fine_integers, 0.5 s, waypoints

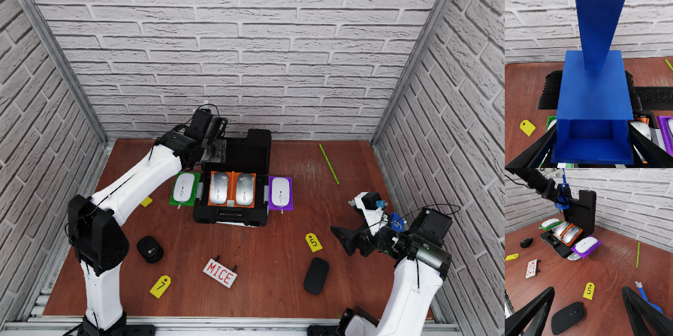R 236 -295 243, 72 56 -41, 61 -79 -1, 92. L 482 84 233, 69 -3 -72, -4 -100 -1, 71. Camera -119 -43 881, 63 -1 -77, 0 -100 2
23589,-29451,24289,-22486,-7595,-14445,9161,48222,8382,23285,29037,-678,11675,7063

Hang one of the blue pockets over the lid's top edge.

25005,-30966,22782,-23109,-8382,-13531,4985,48110,8448,23183,29095,-691,11599,8564
